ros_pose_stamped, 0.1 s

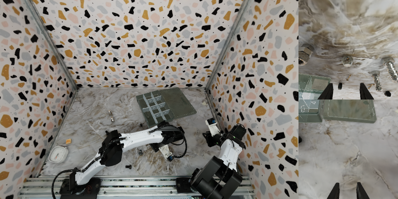R 246 -397 123, 68 24 -69, 33 -94 0, 25. L 206 -98 80, 26 19 -95, -62 78 -2, 37. Camera -131 -47 883, 65 -2 -76, -1 -100 1
right_pose: {position: {x: 0.2463, y: -0.3973, z: 0.1231}, orientation: {x: -0.907, y: -0.157, z: -0.386, w: 0.064}}
right_gripper: {position: 0.0246}
left_pose: {position: {x: 0.2056, y: -0.0980, z: 0.0801}, orientation: {x: -0.327, y: 0.931, z: 0.045, w: 0.156}}
left_gripper: {position: 0.0367}

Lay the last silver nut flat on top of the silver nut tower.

right_pose: {position: {x: 0.2463, y: -0.3975, z: 0.1232}, orientation: {x: -0.907, y: -0.158, z: -0.386, w: 0.063}}
right_gripper: {position: 0.0247}
left_pose: {position: {x: 0.2069, y: -0.0944, z: 0.0759}, orientation: {x: -0.325, y: 0.929, z: 0.060, w: 0.167}}
left_gripper: {position: 0.0376}
